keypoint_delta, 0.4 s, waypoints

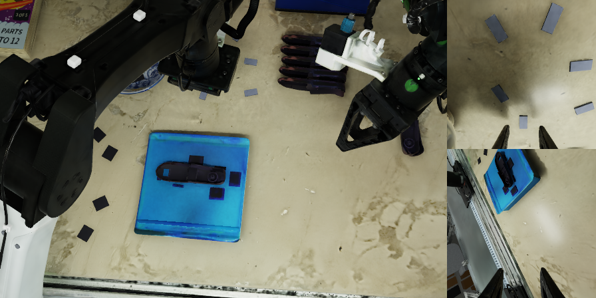R 133 721 250, -56 76 -34, 51 64 58, 39. L -64 831 371, 1 100 2, 96 0 -30, 29. Camera 860, -4 95 31, 100 4 0

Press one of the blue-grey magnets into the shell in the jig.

R500500500502503503498497497 L500518499493500500501500497
